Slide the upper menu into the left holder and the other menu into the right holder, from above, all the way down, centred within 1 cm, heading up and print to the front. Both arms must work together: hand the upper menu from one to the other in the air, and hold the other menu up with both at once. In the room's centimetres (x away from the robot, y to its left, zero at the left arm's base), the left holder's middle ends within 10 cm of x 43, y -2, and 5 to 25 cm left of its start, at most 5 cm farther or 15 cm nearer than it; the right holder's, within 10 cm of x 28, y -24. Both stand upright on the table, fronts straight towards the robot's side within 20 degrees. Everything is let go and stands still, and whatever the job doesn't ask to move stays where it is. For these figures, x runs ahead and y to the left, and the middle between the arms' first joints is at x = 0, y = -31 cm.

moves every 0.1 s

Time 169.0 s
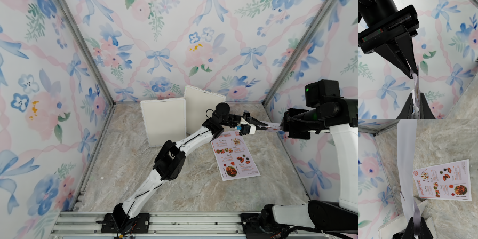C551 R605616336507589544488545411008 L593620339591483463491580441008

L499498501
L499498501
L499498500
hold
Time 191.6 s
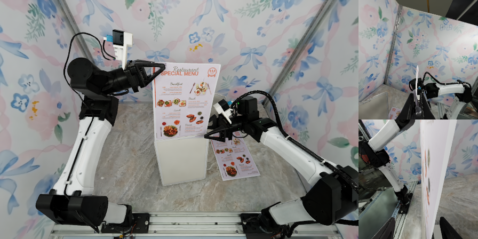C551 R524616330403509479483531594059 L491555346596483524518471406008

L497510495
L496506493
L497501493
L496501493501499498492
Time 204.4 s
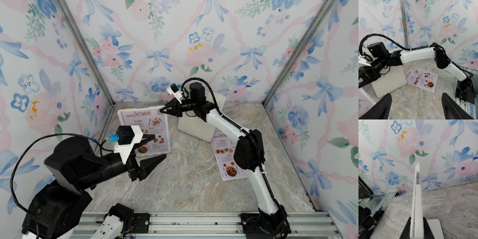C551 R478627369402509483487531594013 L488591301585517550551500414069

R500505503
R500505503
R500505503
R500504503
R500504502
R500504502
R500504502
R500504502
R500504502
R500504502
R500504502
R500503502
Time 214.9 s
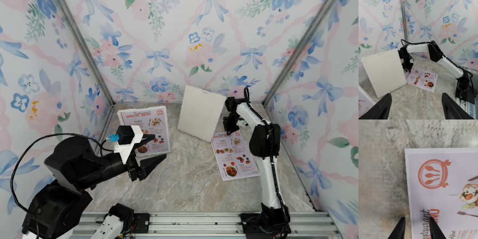C551 R580695383501600496515496401032 L488591301585517550551500414069

R499511505
R499509505
R499509505
R499509505
R499509505
R499509505502498501468
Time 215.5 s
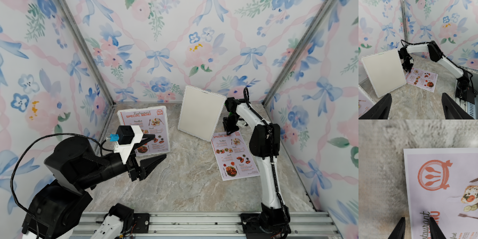C551 R580696383501600497515497401022 L488591301585517550551500414069

R498510505502498501468
R499510504501499501488
R499509501500499501492
R499509501500499501492
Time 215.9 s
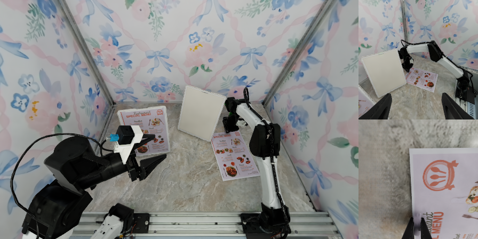C551 R580696384500600498515498401008 L488591301585517550551500414069

R499509501500499501492
R499510501
R499510501
R499509501
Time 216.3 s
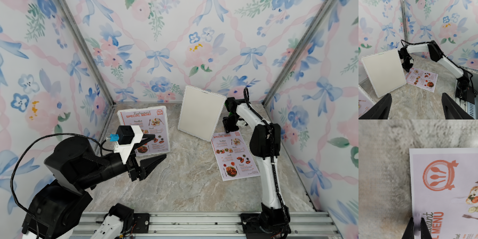C551 R580696384500600498515498401008 L488591301585517550551500414069

R499509501
R499509501
R499509501
R500500500500500500492
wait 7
R508497497
R516493495
R525482492502500500492
R533472489
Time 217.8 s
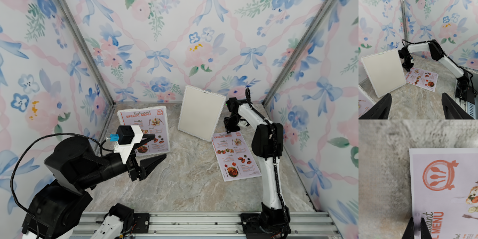C551 R583696382499600499515499401008 L488591301585517550551500414069

R533468490502500499492
R525454494505499499492 L504502501500501500500
R514443493507498500492 L507503503500502499500
R508441492507497500492 L508504504
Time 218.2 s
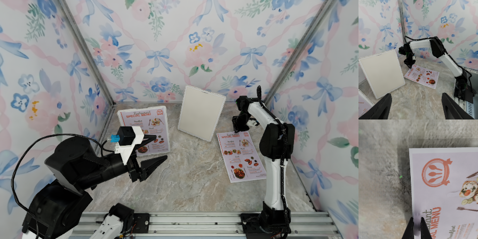C551 R592688380499600500513501401008 L489590300586517548548501412069

R505439489507497500492 L513508510500502497500
R504441486506498500492 L519511513500503496500
R504447486505499500492 L520511514501503496500
R504445484505499500492 L522509515502502494500
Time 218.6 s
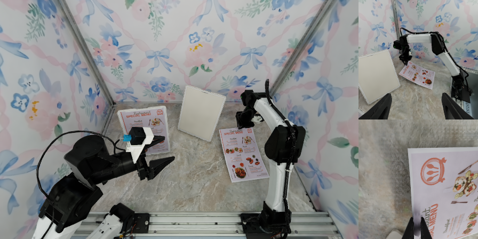C551 R592675378499600505514505401008 L495595302589516542543499410069

R504443482507499501492 L524507515503502493500
R503444483507499501492 L523505513503502493500
R502442479509499501492 L524504514503501493500
R500445474509499501492 L525503514504501492500
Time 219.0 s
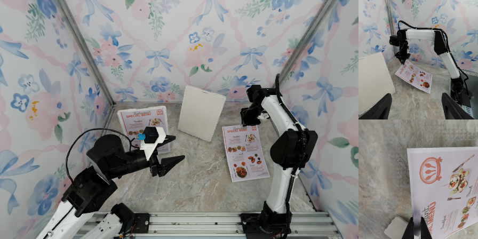C551 R593662373499599511514511402008 L503599304592512537537498407069

R499452474508499501492 L523504512504501492500
R498453472509499502492 L524504512504501492500
R497454471510499502492 L524503511504501491500
R497458472509499502492 L522501509504501491500
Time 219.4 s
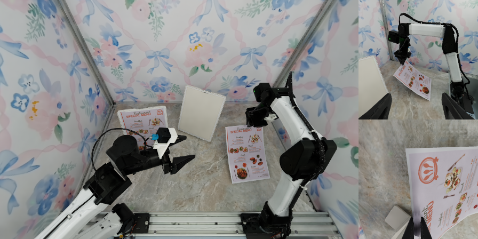C551 R593652364498599516514516402008 L512603307594507533533497406069

R496456472511499502492 L522502509504501491500
R495457470511499502492 L523502508504501491500
R495462470510499502492 L521501506504501491500
R494461469511499502492 L522501506504501491500
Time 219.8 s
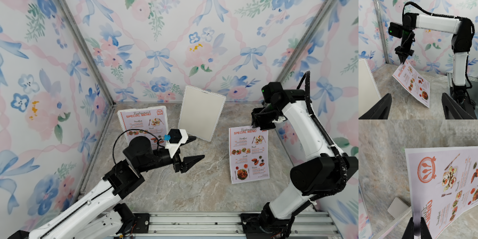C551 R593643357498597523514523404008 L519607309596503529529497404069

R494463467511500503492 L522502507503501491500
R493467468510500503492 L520502506503501492500
R492466466511499503492 L521503506503501491500
R491466464512499503492 L521503504503502491500
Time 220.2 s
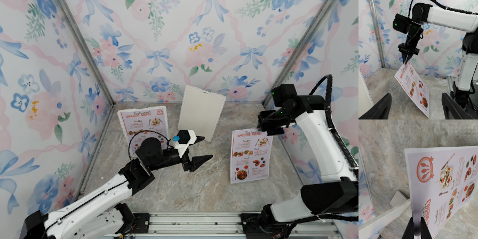C551 R593634345497595532513532406008 L528611310597497525525497403069

R491470466511499503492 L520503504503502491500
R491469464512499503492 L520503504503502491500
R491470463512499503492 L521502503503502490500
R491473465511499503492 L519501502503501491500
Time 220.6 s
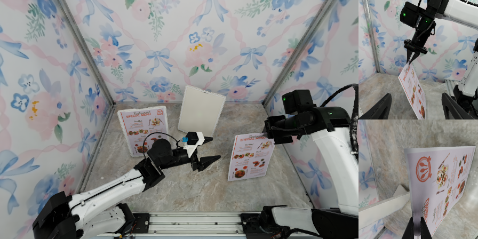C551 R592627336495591540513540409008 L535614311597492522522497402069

R492472464512500503492 L520503502503501491500
R493473465513500503492 L519502503503501490500
R493475466512500503492 L519502503502502490500
R496480477509500502492 L511499502502501492500
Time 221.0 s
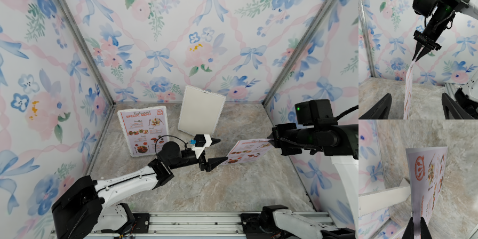C551 R589619324493586551512551415008 L543619312597487518518497402069

R497481482509500501492 L509493501502501492500
R498483486509500501492 L508490500503501491500
R498481485511500501492 L511493501502501492500
R499480485511501501492 L511494501501501493500
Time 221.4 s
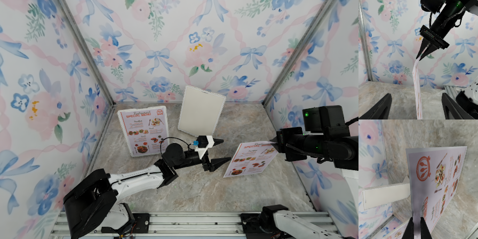C551 R589616319492583556512556418008 L546620313597482516516498401069

R499481488511501501492 L509490501502501493500
R499484491509501501492 L507488501502500493500
R499487494507501501492 L505489501501500494500
R499486497508500501492 L505491501501500495500
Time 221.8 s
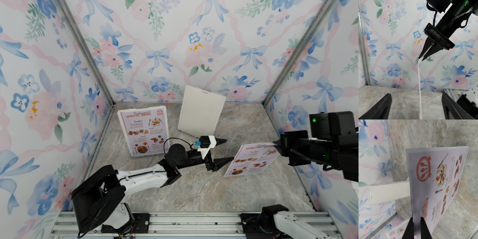C551 R588614317492580560511560421008 L549619313597478514514499401069

R499484499509500501492 L506492502501500495500
R500481500511500501492 L508493502501501494500
R500482500511500501492 L507494501500501495500
R499483501510500501492 L504494500500501496500
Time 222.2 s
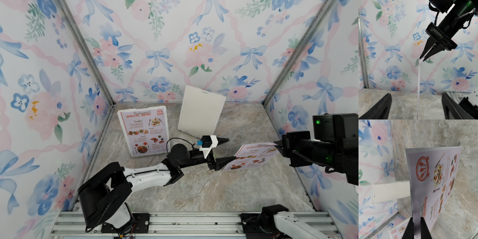C551 R589613316491578562511563423008 L551619313596476513514499401069

R499486502508500501492 L502492500500500497500
R499487502507500501492 L501492500
R499487502507500501492 L501494500
R499486502508500501492 L501496500
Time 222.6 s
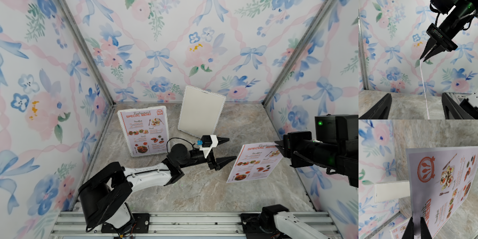C551 R589611316491576564510565424008 L551618313596475513513499401069

R499488502507500501492 L501496500
R499491502505500500492 L501496500
R500494501 L500498501
R500497500
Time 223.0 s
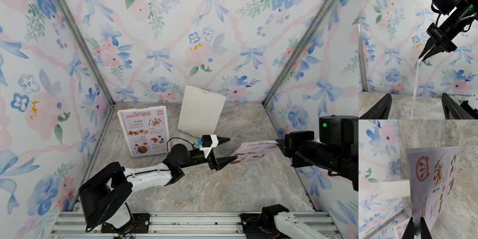C551 R588609316491573568510568428008 L551617313595473513513499401069

R501497500 L500501502
L500501502
L500501501
hold
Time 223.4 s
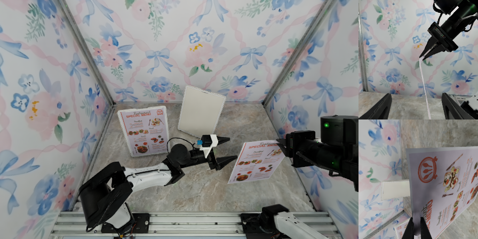C551 R588608316491572569510569429008 L551617313595473513513499401069

hold
hold
hold
hold
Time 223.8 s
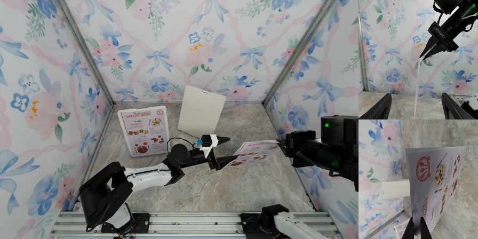C551 R588608316491572569510569429008 L551617313595473513514499401069

hold
hold
hold
hold
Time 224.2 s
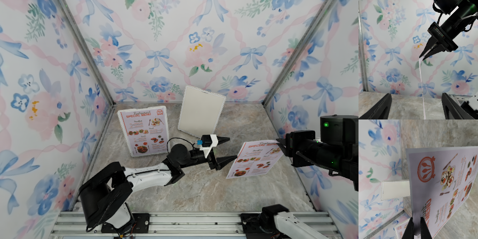C551 R588608316491572568510569428008 L551617313595473513514499401069

hold
hold
hold
hold
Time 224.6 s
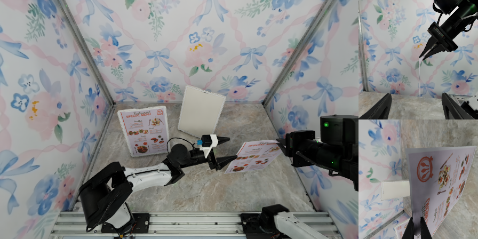C551 R588608316491572568510569428008 L551617313595473513514499401069

hold
hold
hold
hold
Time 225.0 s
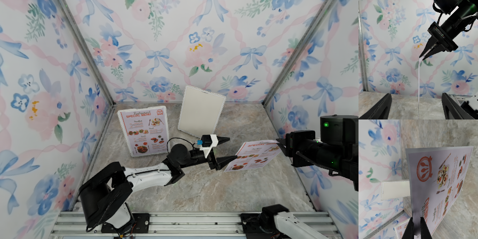C551 R588608316491572568510569428008 L551617313595473513514499401069

hold
hold
hold
hold
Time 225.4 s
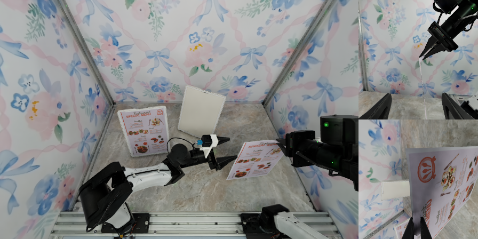C551 R588608316491572568510569428008 L551617313595473513514499401069

hold
hold
hold
hold
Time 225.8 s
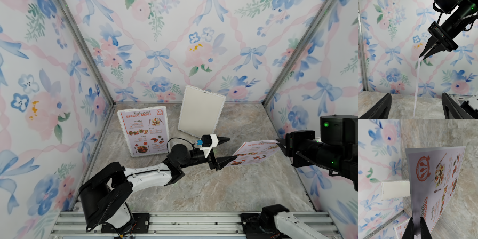C551 R588608316491572568510569428008 L551617313595473513514499401069

hold
hold
hold
hold
